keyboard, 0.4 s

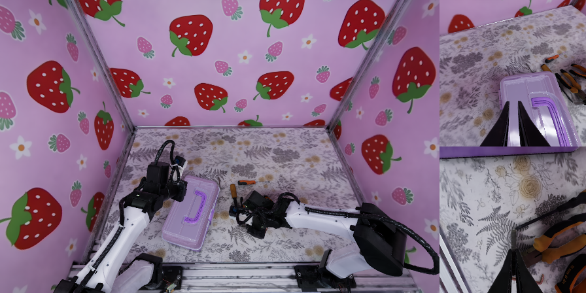R 109 845 284, -33 94 11, 32 0 95, 6. L -144 708 403, 32 70 64, 91 -4 -41, 13. Camera 880, 0 77 64, 100 1 0

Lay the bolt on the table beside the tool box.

R> a6 f4 s12 x6 L> a14 f3 w5 i2 x1
